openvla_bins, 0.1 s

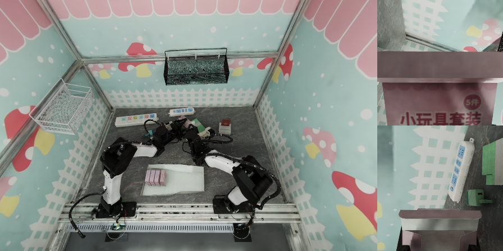R 18 21 909, -11 -57 82, 23 78 58, 44. L -13 -4 954, 75 -52 41, -21 -77 -60, 65. Camera 922, -2 -60 -80

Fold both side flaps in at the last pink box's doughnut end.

128 128 128 128 128 128 120 128 128 128 128 128 128 166
